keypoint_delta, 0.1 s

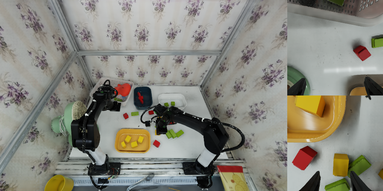R 110 814 352, -25 97 -5, 0 5 100, 46. L -227 749 489, 1 97 26, 100 0 -4, 89. Camera 889, 1 77 64, 100 -1 0

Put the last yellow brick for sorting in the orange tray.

R508497500496503508500497517 L500500500500500500500500500
